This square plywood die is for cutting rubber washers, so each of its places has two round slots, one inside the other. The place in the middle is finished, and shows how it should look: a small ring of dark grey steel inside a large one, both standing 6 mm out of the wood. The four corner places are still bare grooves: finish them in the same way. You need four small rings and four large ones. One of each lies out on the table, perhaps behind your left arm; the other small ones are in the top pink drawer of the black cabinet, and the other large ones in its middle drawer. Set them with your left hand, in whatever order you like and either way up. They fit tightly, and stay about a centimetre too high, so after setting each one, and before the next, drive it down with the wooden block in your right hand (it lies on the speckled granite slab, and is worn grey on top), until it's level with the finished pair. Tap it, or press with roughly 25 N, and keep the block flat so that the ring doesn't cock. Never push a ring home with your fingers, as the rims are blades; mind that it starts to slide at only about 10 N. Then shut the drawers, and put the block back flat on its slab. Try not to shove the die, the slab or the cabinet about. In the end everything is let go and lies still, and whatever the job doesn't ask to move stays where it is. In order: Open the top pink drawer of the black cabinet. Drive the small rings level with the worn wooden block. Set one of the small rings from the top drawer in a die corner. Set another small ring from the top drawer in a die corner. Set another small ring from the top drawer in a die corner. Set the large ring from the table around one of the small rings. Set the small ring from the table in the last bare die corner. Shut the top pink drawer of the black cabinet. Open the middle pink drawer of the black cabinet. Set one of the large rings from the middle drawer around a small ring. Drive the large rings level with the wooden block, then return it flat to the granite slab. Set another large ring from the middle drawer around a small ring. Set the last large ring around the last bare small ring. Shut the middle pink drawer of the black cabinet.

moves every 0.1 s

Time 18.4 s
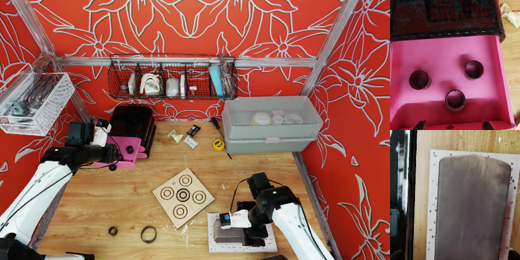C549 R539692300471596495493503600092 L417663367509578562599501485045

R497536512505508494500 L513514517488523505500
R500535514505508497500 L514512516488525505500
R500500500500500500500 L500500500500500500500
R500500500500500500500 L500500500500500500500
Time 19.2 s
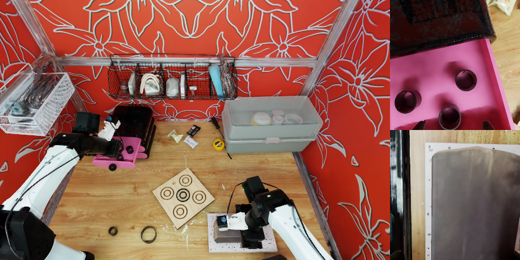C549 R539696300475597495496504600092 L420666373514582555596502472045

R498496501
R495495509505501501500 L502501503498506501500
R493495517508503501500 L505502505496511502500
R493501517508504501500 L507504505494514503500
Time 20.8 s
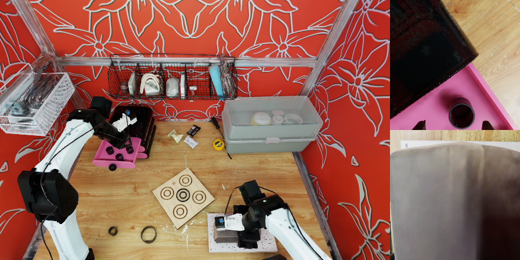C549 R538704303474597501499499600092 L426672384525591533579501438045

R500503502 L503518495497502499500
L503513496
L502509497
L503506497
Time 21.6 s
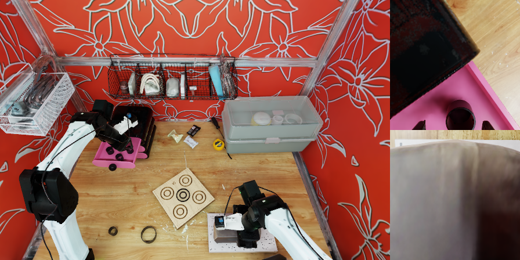C549 R538704304474597502499498600092 L426676383525592532578500438045

L502502497
L502500498
hold
hold
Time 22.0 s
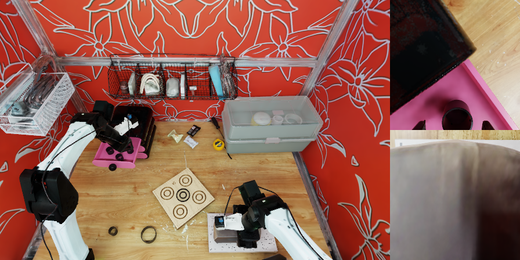C549 R538704304474597502499498600092 L427676383526592531578499437045

hold
hold
L500503499
L499507498
L499509498
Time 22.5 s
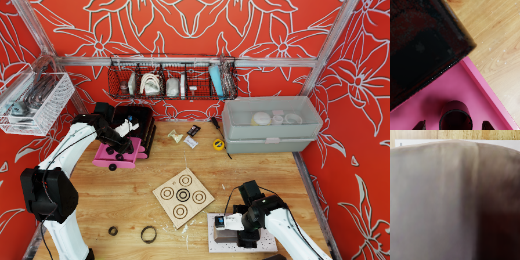C549 R538704304474597502499498600092 L427679382526592529578498437045

L500503500
L500499502503499499500
L500498503504499499500
L500500502503499500500
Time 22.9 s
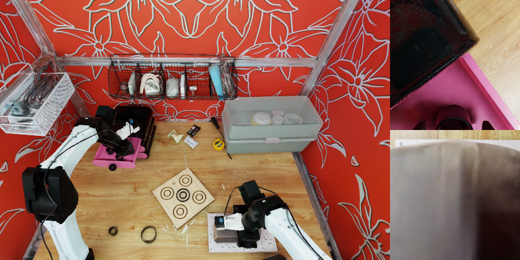C549 R538704304474597502499498600092 L427683381526592528577497437045

L501498502503500500500
L500494502504499500500
L499493502504499500500
L499492501503499500500
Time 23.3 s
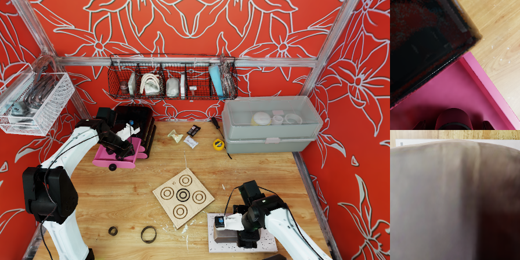C549 R538704304475597502499498600092 L427684382526592529577498437045

L499490502503499500500
L500491501
L500491501
L499493501
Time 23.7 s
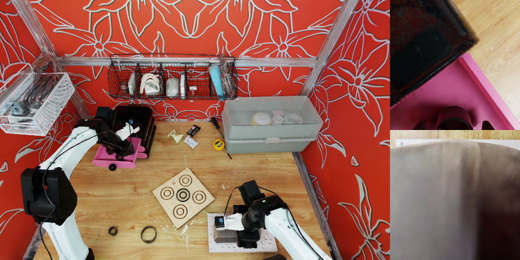C549 R538704304475597501499498600092 L427682382526592531577499437045

L499497501
hold
hold
hold
R501502499499501500460 L499501501500500500471
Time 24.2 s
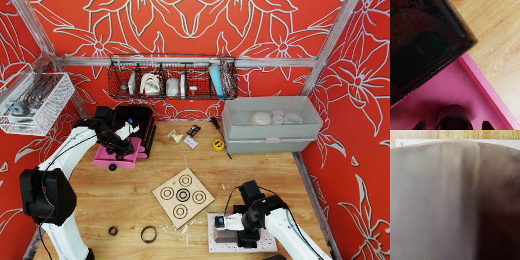C549 R538704303475597501499498600083 L427682382526591531578499437039

R503504499499501499460 L499501501500500500471
R503503499499501499460 L500501501500500500484
R502503499499501499460 L500501501500500500488
R502503499499501499460 L500488501
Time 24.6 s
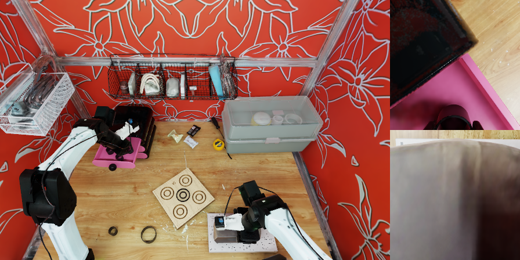C549 R538704303475597501499498600065 L427681382526591531578499437029

R502503499499501499460 L500476501
R502490499 L502459499500500500506
R502476499 L503453496
R503467501 L515470485494501501500
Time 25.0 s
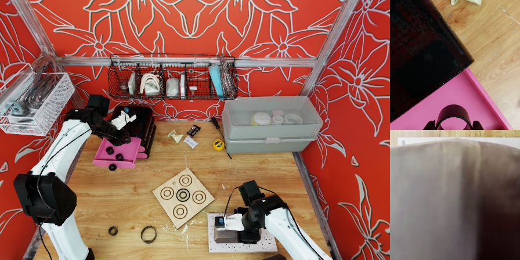C549 R539704302477597499499501600065 L427664385527588539578504437029

R502460504 L527492476491502501500
R496454511503501503490 L538511468488504501500
R492461516506500505490 L527512475490502501500
R492468517507505506490 L524509477494501501500
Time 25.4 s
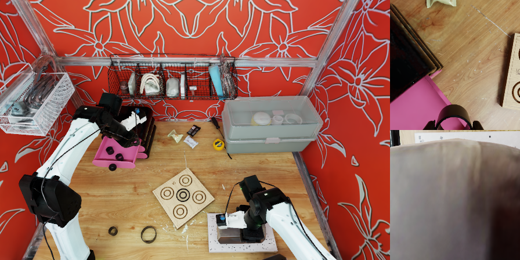C549 R540697302480598496500504600065 L439664379528590532574500433029

R493475515506509506490 L526506477497500501500
R494476515505512505490 L532506475498501501500
R493475516506511505490 L528502483
R492475519508513506490 L528504487
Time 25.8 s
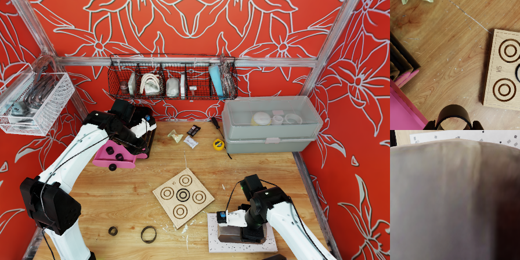C549 R541696302481598496508506599065 L449666371529592528572499431029

R491475521508515506490 L527509487501500500500
R491475523509517506490 L531513484501501501500
R491475523509514506490 L526509487
R491475525510515506490 L526510489502501500500
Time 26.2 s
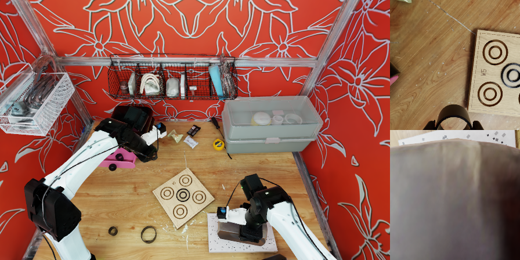C549 R541696302482598496521507597065 L458670365529592526570499429029

R491475526511516506490 L526512489502500500500
R491475528511518506490 L530516486502501500500
R491475527512515506490 L526512489
R491475528512515506490 L526512490
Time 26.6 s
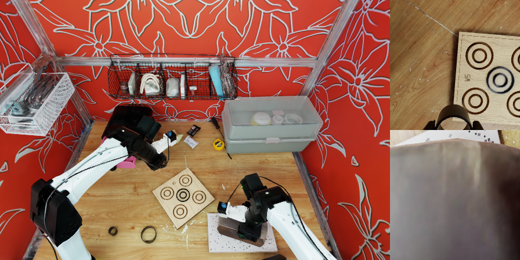C549 R542696304484599499535507593065 L468676360529592525568499426029

R491475530512516506490 L527512490502500499500
R491475531513517506490 L530517487
R490475530513514507490 L525513489502501499500
R491475531513515506490 L525515490
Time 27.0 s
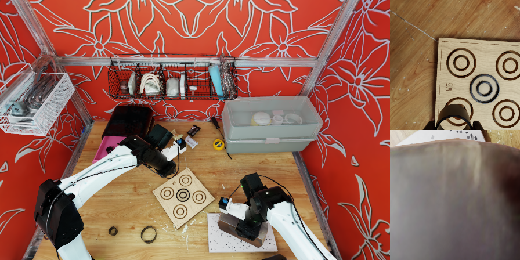C549 R542696305485599501547506588065 L477680355531592525566499425029

R491476532513516506490 L527517490502500500500
R491476534513517506490 L531521488501501500500
R491476532513514506490 L526519490
R490476533513515506490 L526525491
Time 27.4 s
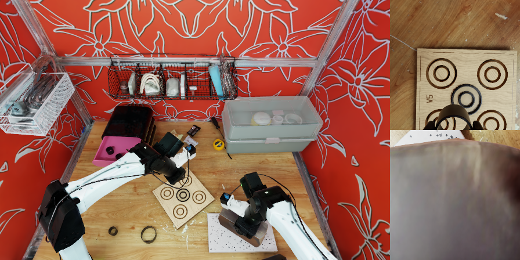C549 R543697307487599503559506580065 L486682350533591526563499423029

R491475534514516506490 L527530490499500502500
R491475536514518505490 L531535487499501503500
R491475534514514505490 L525530489499501503500
R491474536514516505490 L524530490499501502500
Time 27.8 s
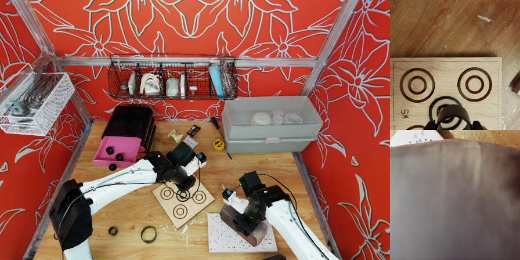C549 R543697309489599504571505571065 L495688345534591525561499421029

R490473538515517505490 L521529492
R490473538515517505490 L519529493499500502500
R490472539516516506490 L515532493499500503500
R490472537516514506490 L511532495499500503500
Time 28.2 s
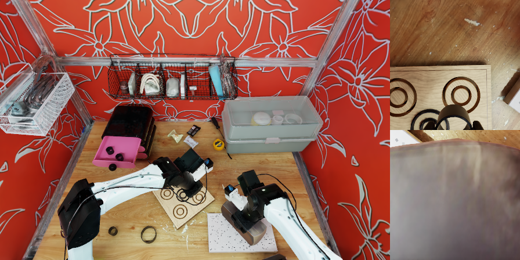C549 R544698311492599506580503560065 L501693343534591524560498420029

R490472536516512505490 L506530498500499503500
R490472535516508505490 L503525500500499503500
R490472533516505505490 L501524500500499503500
R490471533516503506490 L500523500
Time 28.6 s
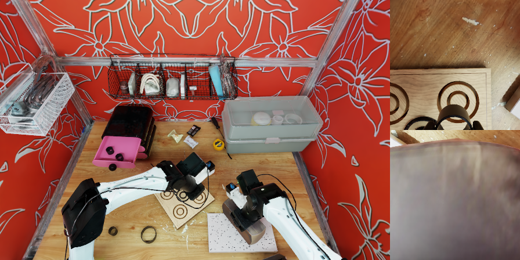C549 R544698312493600507584502554065 L503697343534591525560499420029

R490471532516502506490 L499524499499499503500
R490471532516502506490 L499525499499499503500
R490473529515501505490 L499525499499500503500
R492479523512501504490 L499525499499500503500
